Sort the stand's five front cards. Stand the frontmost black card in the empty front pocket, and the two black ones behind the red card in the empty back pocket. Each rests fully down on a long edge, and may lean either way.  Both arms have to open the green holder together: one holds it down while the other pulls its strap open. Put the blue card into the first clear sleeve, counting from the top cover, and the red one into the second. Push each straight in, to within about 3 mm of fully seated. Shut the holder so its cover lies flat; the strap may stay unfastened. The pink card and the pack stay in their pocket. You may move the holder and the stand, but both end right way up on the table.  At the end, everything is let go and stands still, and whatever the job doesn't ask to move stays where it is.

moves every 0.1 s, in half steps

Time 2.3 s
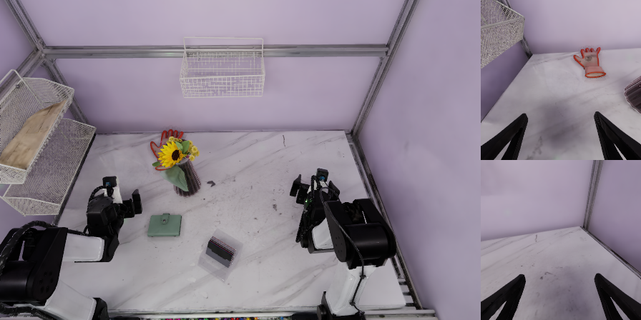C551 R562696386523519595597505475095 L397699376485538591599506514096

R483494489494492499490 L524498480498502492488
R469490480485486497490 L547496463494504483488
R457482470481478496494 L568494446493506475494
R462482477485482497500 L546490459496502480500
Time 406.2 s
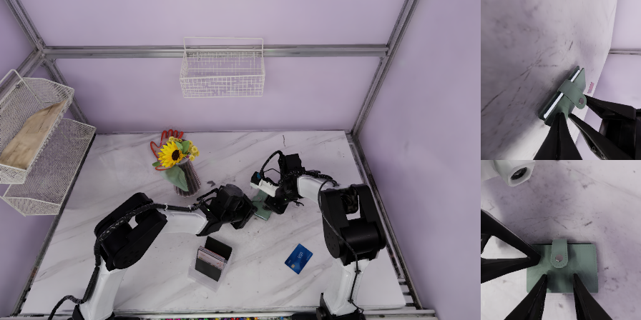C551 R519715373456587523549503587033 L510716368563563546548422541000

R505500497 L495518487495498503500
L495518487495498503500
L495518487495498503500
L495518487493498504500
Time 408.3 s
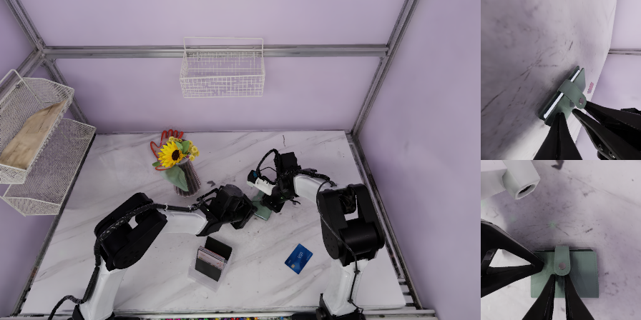C551 R516714374456587523550502587011 L510716368563563546547422541000

R485520516 L495518487493498504500
R489522515 L495518487493498506500
R491520514 L495518487493498506500
R493518516 L495518487493498506500
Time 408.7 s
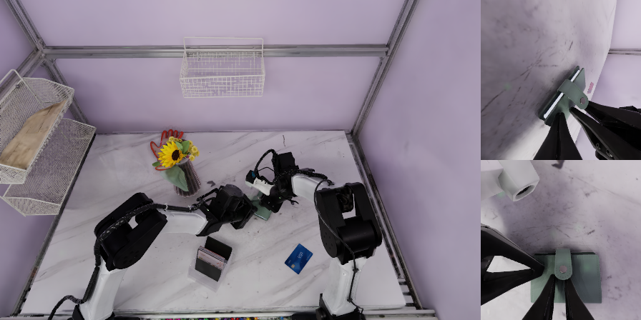C551 R515715374456587522550503587011 L510716368563563546547422541000

R493516516 L495518487493498506500
R493516516 L495518487493498504500
R493516514 L495518487493498504500
R495516513 L496518489493498506500
R496512511 L495518487493498506500
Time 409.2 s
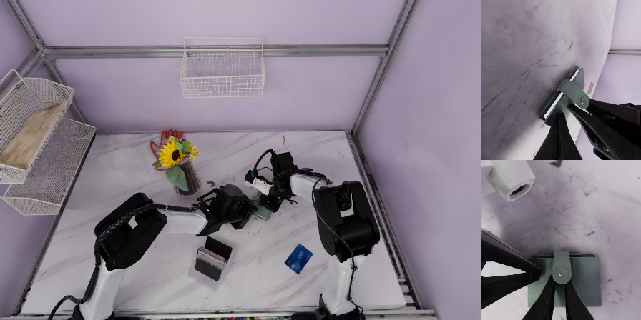C551 R515716375456587522550503586011 L510716368563563546547422541000

R497508507 L497518486493498506500
R497506507 L496518489495498503500
R497506507 L495518487495498503500
R497506507 L495518487493498506500
R497506507 L495518487493498504500
R497506507 L495518487493498506500
R497506507 L495518487493498506500
R497506507 L496518489495498505500
R497506507 L496518489495498505500
R497506507 L496518489493498504500
R494504510 L495518487493498504500
R490502512 L497518486493498504500
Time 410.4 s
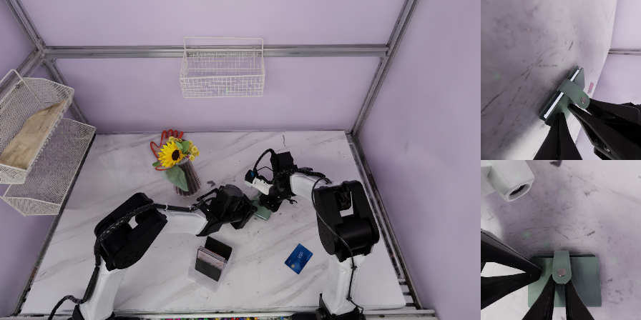C551 R515716375457588521550504586011 L510716368563563546547422541000

R490504512 L497518486493498506500
R490506512 L495518487495498505500
R490506512 L495518487495498505500
R490506512507498503500 L495518487493498506500
R490506512507498503500 L496518489493498504500
R490506512507498503500 L495518487493498504500
R490506512507498503500 L497518486493498504500
R490506512507498503500 L497518486495498505500
R490506512505498503500 L495518487495498505500
R490506512507498503500 L496518489495498505500
R490506512507498503500 L496518489493498504500
R490506512507498503500 L495518487493498504500
R490506512505498503500 L497518486493498504500
R490506512507498503500 L496518489495498505500
R490506512507498503500 L496518489495498505500
R490506512507498503495 L497518486495498503500
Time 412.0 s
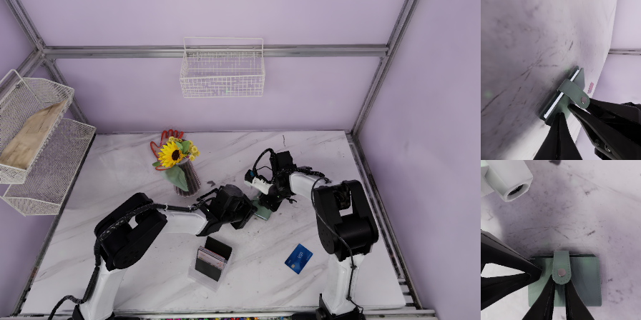C551 R515716375458588521551504586009 L510716368563563546547422541000

R490506512507498503495 L496518489493498504500
R490506508505498503495 L496518489493498504500
R487506505503498505500 L497518486495498505500
R487508505503498505500 L495518487495498505500
